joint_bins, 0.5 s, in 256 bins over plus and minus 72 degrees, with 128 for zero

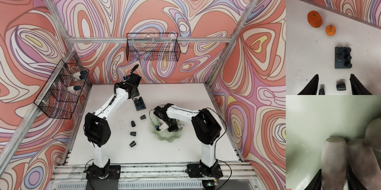R joints 40 114 77 -70 22 -52, 264 -167 47, 3 -46 -89, 100 9 -1, 40. L joints -26 109 105 -55 -20 -41, 449 147 214, 57 10 -82, 31 -94 11, 54. Camera -119 65 896, 63 0 -78, -1 -100 -1

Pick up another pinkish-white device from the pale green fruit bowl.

128 128 128 128 128 128 106 125 179 183 103 138 125 146
